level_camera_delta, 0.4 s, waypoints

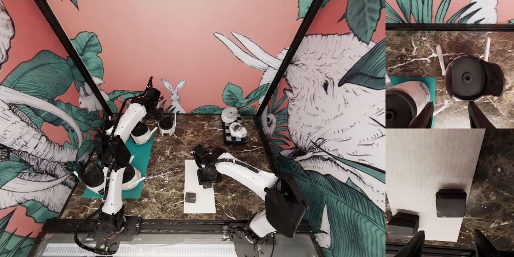R 83 712 247, 0 100 -1, 99 0 13, 63. L -212 629 609, -1 87 50, 100 0 1, 45. Camera 795, 1 77 64, 100 -1 0

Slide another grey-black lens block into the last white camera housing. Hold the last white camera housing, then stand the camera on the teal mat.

R500536503500500499504 L498539517499499500501
